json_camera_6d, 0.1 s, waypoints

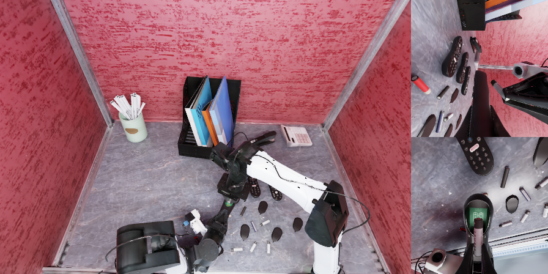R 86 221 806, -10 72 68, 89 37 -26, 9. L 67 276 815, 46 -59 67, 7 -73 -68, 20. Camera 910, 1 -65 -76
{"right": {"position": [0.086, 0.221, 0.806], "rotation": [0.437, -0.585, 0.683, 0.894, 0.368, -0.256], "gripper": 0.009}, "left": {"position": [0.067, 0.276, 0.815], "rotation": [-0.886, -0.358, 0.294, 0.066, -0.726, -0.685], "gripper": 0.020}}

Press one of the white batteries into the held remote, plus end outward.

{"right": {"position": [0.092, 0.223, 0.803], "rotation": [0.457, -0.577, 0.677, 0.886, 0.362, -0.290], "gripper": 0.000}, "left": {"position": [0.067, 0.276, 0.814], "rotation": [-0.886, -0.356, 0.296, 0.064, -0.727, -0.684], "gripper": 0.000}}
